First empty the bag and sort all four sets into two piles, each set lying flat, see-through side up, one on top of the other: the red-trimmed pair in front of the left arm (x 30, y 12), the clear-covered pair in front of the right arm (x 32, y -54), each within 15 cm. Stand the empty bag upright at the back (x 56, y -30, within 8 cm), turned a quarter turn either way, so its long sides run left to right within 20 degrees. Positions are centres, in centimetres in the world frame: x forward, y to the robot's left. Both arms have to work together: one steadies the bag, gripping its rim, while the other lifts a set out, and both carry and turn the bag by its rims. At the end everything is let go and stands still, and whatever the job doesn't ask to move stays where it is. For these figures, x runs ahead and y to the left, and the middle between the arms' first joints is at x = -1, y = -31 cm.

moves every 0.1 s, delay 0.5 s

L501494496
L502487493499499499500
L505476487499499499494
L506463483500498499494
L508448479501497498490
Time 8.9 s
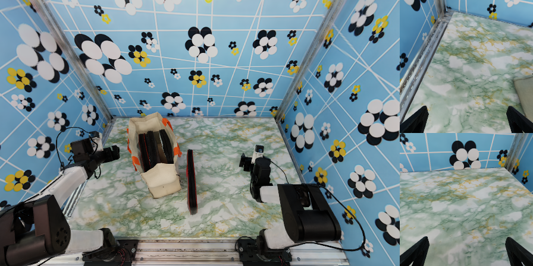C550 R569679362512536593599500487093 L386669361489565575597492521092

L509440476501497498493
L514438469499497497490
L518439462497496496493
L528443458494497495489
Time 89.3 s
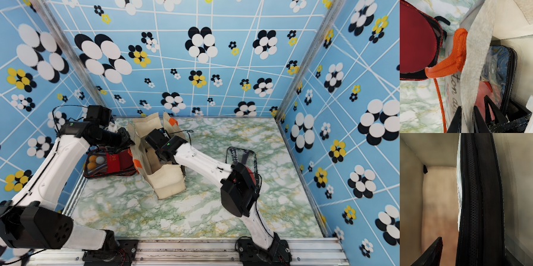C550 R465664354482583552592495539060 L426643353528586542578454542013

R501494504
R502495503
R502495503
R502495502500500501460
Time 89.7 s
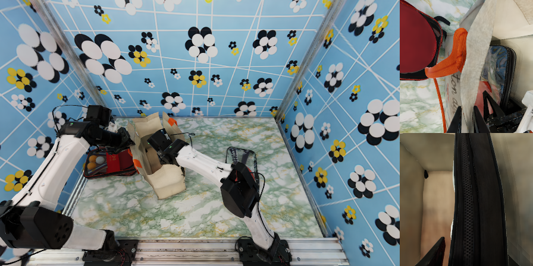C550 R464667356478580556592498538050 L427643353528586542578454542013

R501494501500500501460
R502495501501501501474
R502496501501502501481 L500502499
R501497501501502501482 L501502499
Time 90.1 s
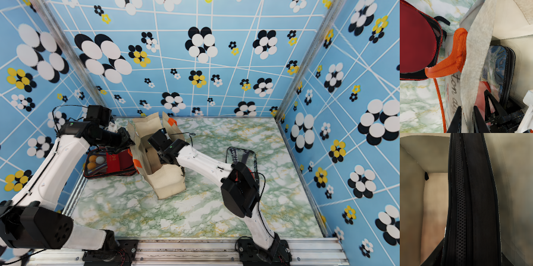C550 R464667357478580556592499538046 L427643353528586542578454542013

R500497501501502501483 L500502499
R500497501501502501483 L500502499
R500497501 L500502499
R500497501 L500502499
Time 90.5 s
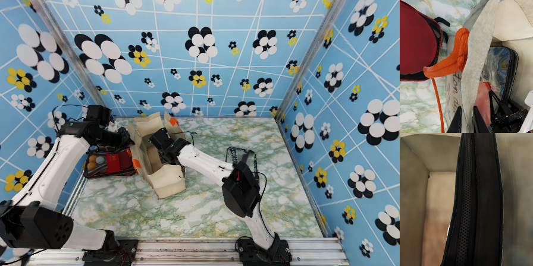C550 R464667357476580555592500540018 L426643353528586543578454542013

R500497501 L500502499
R499498501 L500502499
R499498501 L500502499
R499498501 L500502499
R499498501 L500502499
R499498501
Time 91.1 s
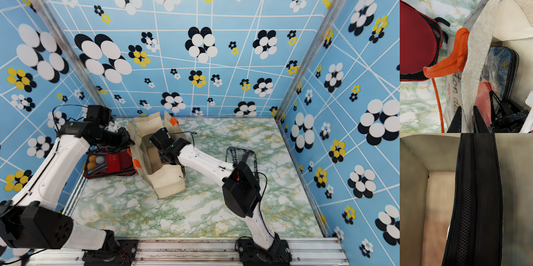C550 R464666357476580555592500539016 L426643353528586543578454542013

R500498502
R500498502
R500498502
R499498501
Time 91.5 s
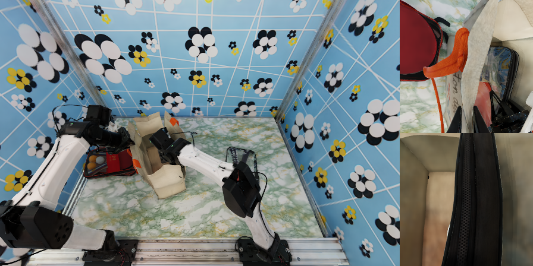C550 R464666357477580555592501538016 L426643353528586543578454542013

R499498501
R499498501
R500498502
R499498501
R499498501
R500498502
R500498501
R499498501
R499498501
R499498501
R500499502
R500498502
R499499501
R499490501
R499482501
R498468501500499504490
R496457500500499507490
R494448497498497512490
R495443493496496516490
R497436490494495520490
R498427487493494524490
R501420486493495527490
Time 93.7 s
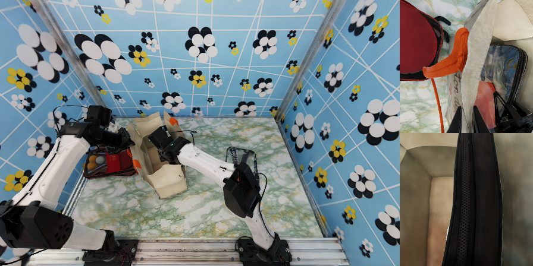C550 R464662358476578557593501537014 L426644353528586542578454542013

R504415487493496530490
R511413488492498533490
R516413488490499534490
R525415487488501535490
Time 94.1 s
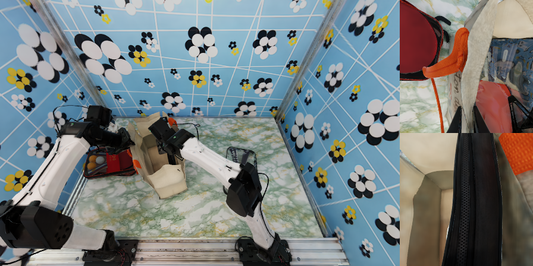C550 R463651360469576557593512536014 L426644353528586542578454543013

R530417484487501536490
R538424481485501536490
R544429479484501536490
R551447479484500533490
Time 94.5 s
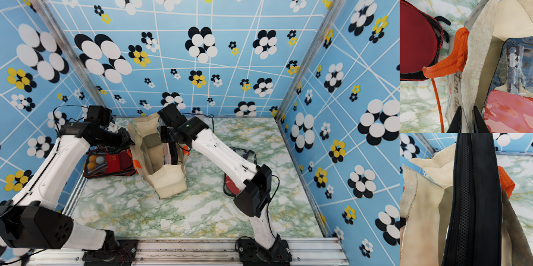C550 R466636360456572554589531533014 L426644353528586542578454542013

R554465478484499530490
R551486478486496527490
R546495479490495525490
R541502480495493524490
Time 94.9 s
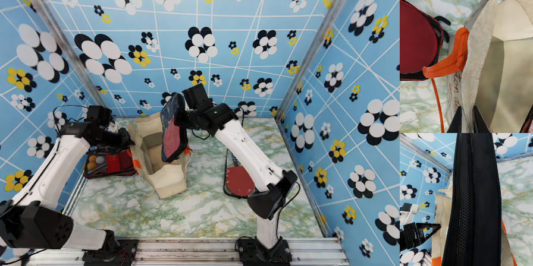C550 R478616363441561553579559520014 L426644353528586542578454542013

R538503481500492523490
R533506481504492522490
R529507481507491521490
R523512481510491520490
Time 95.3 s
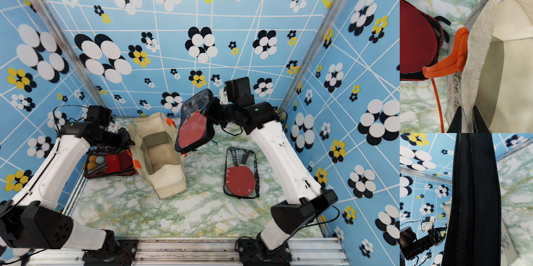C550 R503607363437554557564577498014 L426644353528586542578454542013

R520516482511490519490
R517521481513490518490
R516522482514490517490
R515522481515490516490
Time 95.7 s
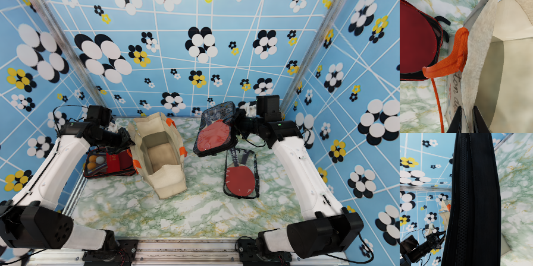C550 R528620362438550560550585481014 L426644353528586542578454542013

R513520482516490515490
R510517482517490513490
R508516482517489512490
R506516483517489511490
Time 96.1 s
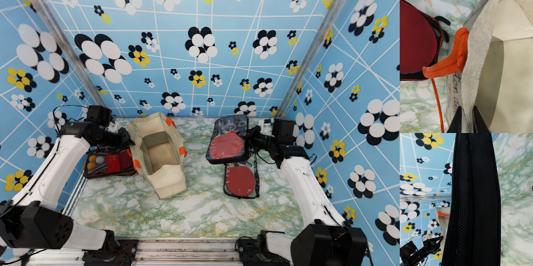C550 R543637359438542567538590478014 L426644353528586542578454542013

R505519483515488510490
R503522483513489509490
R501521482512488508490
R498519483512488507490
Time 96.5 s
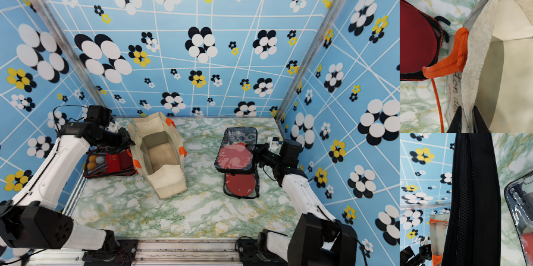C550 R555654355441533574528594480014 L426644353528586542578454542013

R496518484511487505490
R491515486511486504490
R487514487510486503490
R483511488509485503490
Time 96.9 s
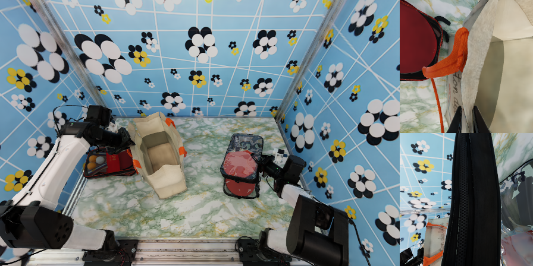C550 R564668352445525579520597484014 L426644353528586542578454542013

R480510488508485503490
R480506489507485503490
R480508488505486503490
R481505487502486504490
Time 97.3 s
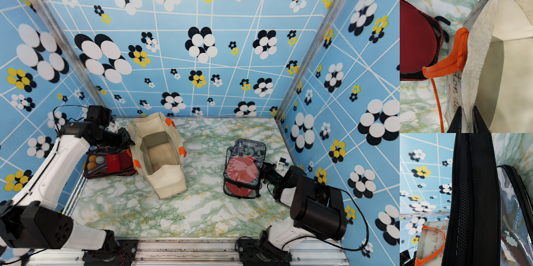C550 R569678350447521582517598485014 L426644353528586542578454542013

R481503486501487505490
R481503486500487505490
R481503486500487504490
R481502486500487504490
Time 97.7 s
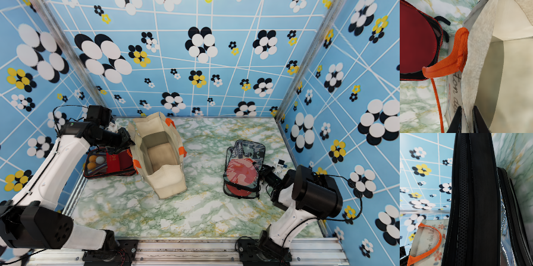C550 R569683351446517582518598492014 L426644353528586542578454542012

R481502486499487504490
R481502486499487504490
R483502487500488504490
R486501489499490504490
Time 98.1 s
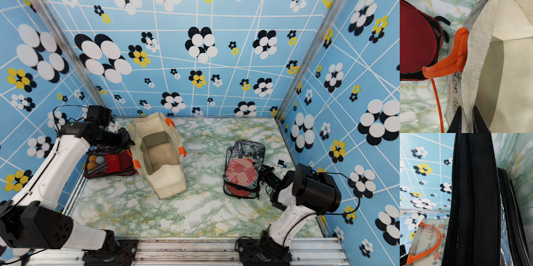C550 R569684351446515582518598494014 L426644353528586542578454542012

R488501491499492503490
R490500493500493502490
R494499495500495502490
R497499498
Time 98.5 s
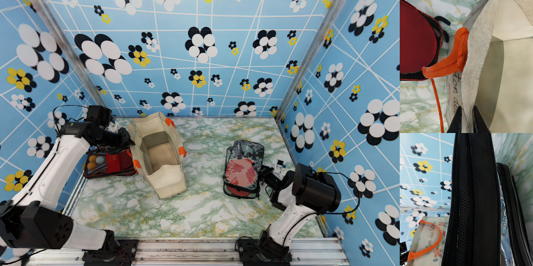C550 R568684350443515581518598495014 L426644353528586542578454542012

hold
R501499502
R502499502
R502499502
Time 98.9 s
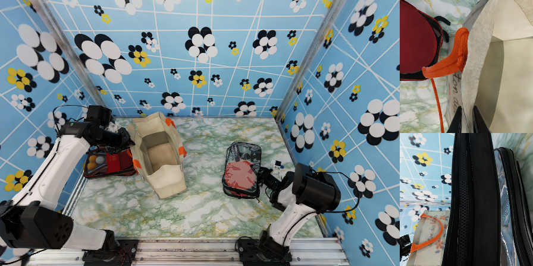C550 R565685348437514577516599495014 L426644353528586542578454542012

R501496503496502497524
R499493504493502494524
R501489505490502489536
R503492507487502486518
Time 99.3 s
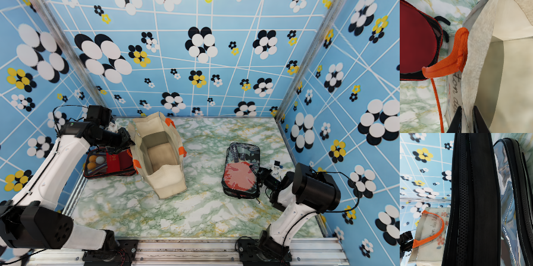C550 R564685347435513575515599496014 L426644353528586542578454542012

R507502505481503485524
R510511501477503485516
R514516496476503486514
R517516492477503487507
R523516487482502491500
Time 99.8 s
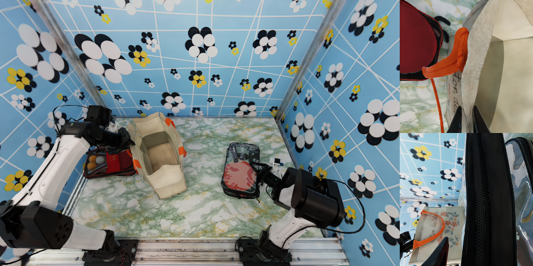C550 R563681347435517574518598494045 L426644353528586542578454542012

R528512484487501494500
R533509483491501496500
R531509484493499498500
R519503486495496498500
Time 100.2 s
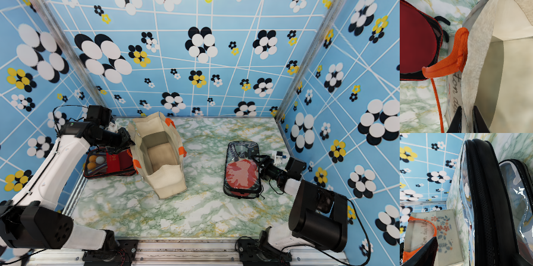C550 R567677351440537571533592480073 L426644353528586542578454542012

R509498486495494498500
R486483489495489494495
R470470493496486491495
R451459495496483487493
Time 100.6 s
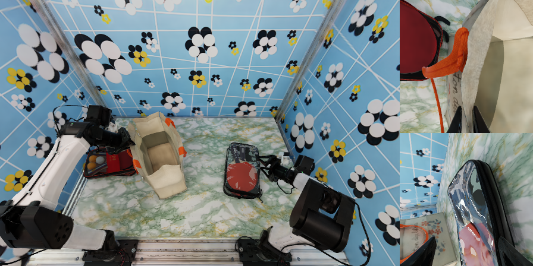C550 R575678350445546569538588471075 L426644353528586542578454542012

R442452495497483483495
R441453494497485482493
R443459493495488482500
R445464493494491483494
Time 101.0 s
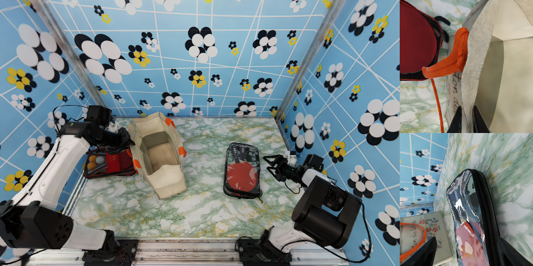C550 R581675349444549566544586473073 L426644353528586542578454542012

R447466494494493483500
R448466494496495483500
R450465494498496482500
R450466494500497482500
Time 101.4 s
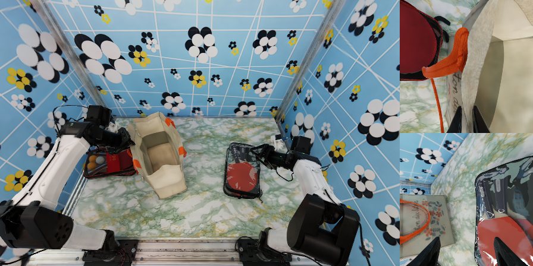C550 R561657351438554557561579492064 L426644353528586542578454542012

R451467496501498481500
R451474499501499481500
R452479501502500481500
R452484502503501481500
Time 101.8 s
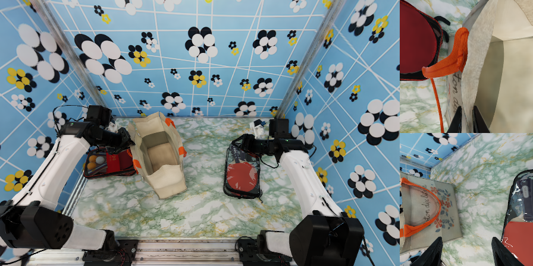C550 R538642352437561548572569506060 L426644353528586542578454542012

R451484503506502481500
R454492506507503482500
R457500508507504483500
R471517513505506485500
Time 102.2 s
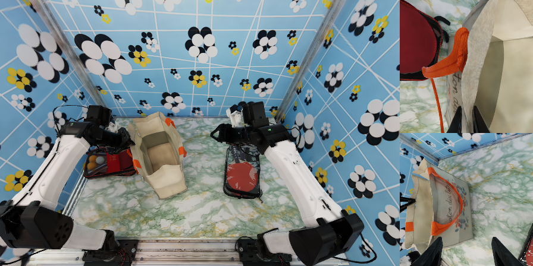C550 R515626351439564547578558523060 L426644353528586542578454542012

R479527516503507488500
R493531516501508490500
R498526517502507494500
R503519513501506495500
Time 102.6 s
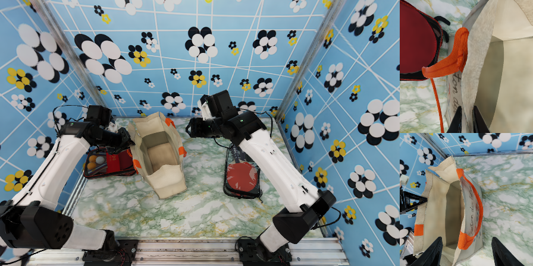C550 R492617351442566548581546535060 L426644353528586542578454542012

R505514509501506496500
R506508507501505496500
R507509506501505495500
R508509504500505495500
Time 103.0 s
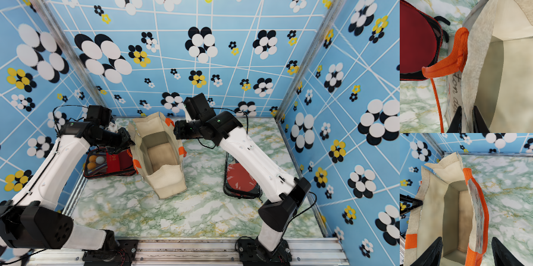C550 R483623354447569550585539536060 L426644353528586542578454542012

R508509504500505495500
R506509503499504496500
R505508501499503496500
R503507500499502497500
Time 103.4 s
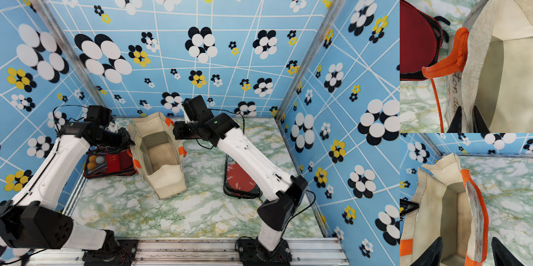C550 R482624355448568551585538536060 L427644353528586542578454542012

R502506499
R500505498
R500503498
hold
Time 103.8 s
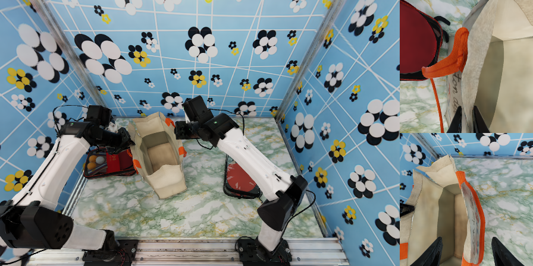C550 R483625356450569553587536534060 L427644353528586542578454542012

hold
hold
hold
hold
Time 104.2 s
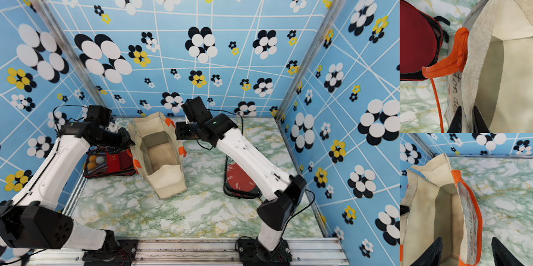C550 R484626357453570554588534532060 L427644353528586542578454542012

R497506500
R495513501
R491520504
R487520508502501503500
R484516511504501504500
R482515513504501504500
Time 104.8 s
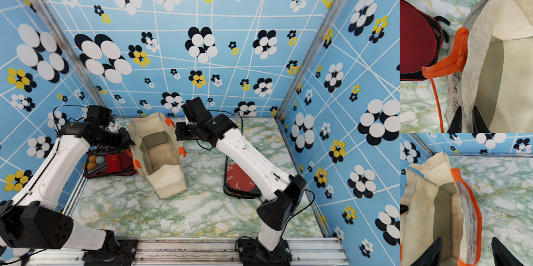C550 R484627356454571554588534532060 L427644353528586542578454542012

R484512514504501503500
R486510513504501503500
R491503510504501503495
R494498508504501503495
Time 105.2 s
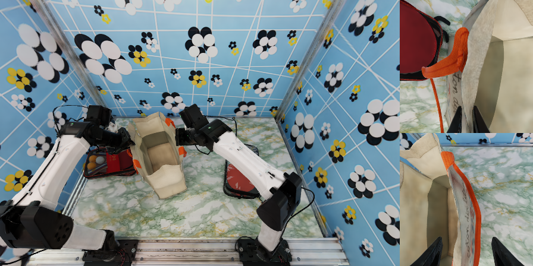C550 R482637356455574551589533531060 L427644353528586542578454542012

R496494506504501503490
R497494506503501502490
R498495504503500502490
R498494504503500502490
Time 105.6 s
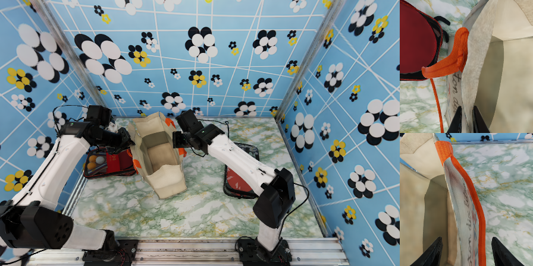C550 R478643358455573551589533531059 L427644353528586542578454542012

R498495504502500501493
R499496502
R500497502
R500496501
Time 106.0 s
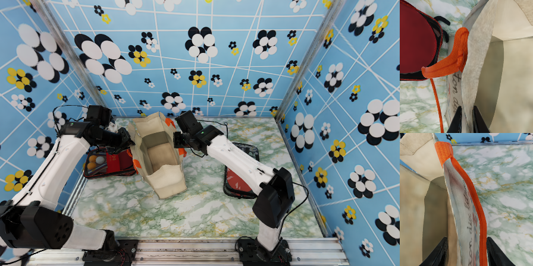C550 R478643358454572552589534531046 L427644353528586542578454542012

R499497501
R499497501501500501495
R499497501501500501495
R500497501501500501490
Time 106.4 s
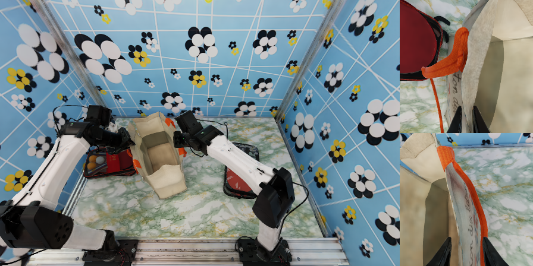C550 R477643359454571553589534531038 L427644353528586542578454542012

R500498501500500500490
R500498500500500500490
R500498500500500500490
R501501500500500500490
R501502499499500500491
R501501499499500500493
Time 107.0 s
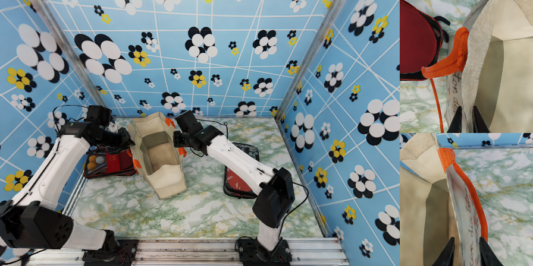C550 R477643359454571553588534531028 L427644353528586542578454542012

R501501499500500500494
R501501499500500500495
R501502499499500500495
R501501499499500500495
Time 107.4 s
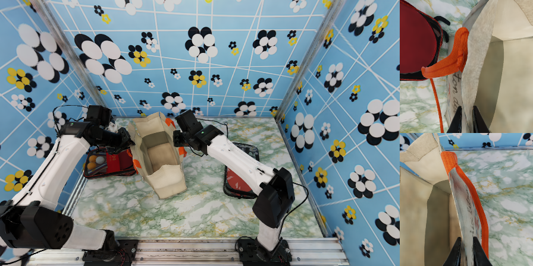C550 R477642360453570554588535532013 L427644353528586542578454542012

R501502499499500500495
R501502499500500500505
hold
hold
